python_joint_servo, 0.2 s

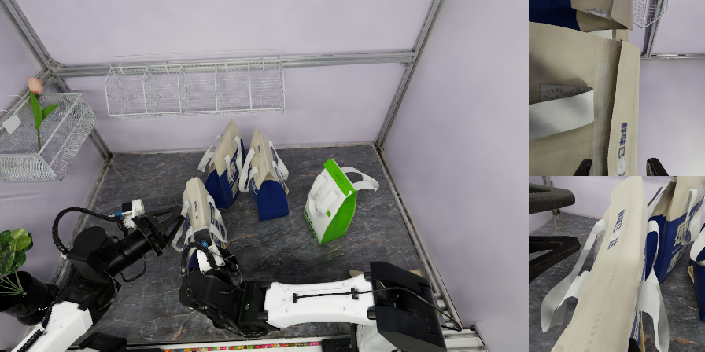R joints 80 90 57 3 55 25, 212 68 212, 90 33 -29, 35 -94 0, 11. L joints -13 47 23 21 32 -87, 276 141 252, 69 -72 -6, 2 -5 100, 37. Camera -88 -67 824, 64 -1 -77, -4 -100 -2
right.servo_j([1.393, 1.569, 0.993, 0.055, 0.959, 0.430])
right.gripper.move(0.011)
left.servo_j([-0.235, 0.826, 0.406, 0.368, 0.558, -1.511])
left.gripper.move(0.037)

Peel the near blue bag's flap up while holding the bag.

right.gripper.move(0.008)
left.servo_j([-0.388, 0.834, 0.394, 0.396, 0.325, -1.524])
left.gripper.move(0.036)
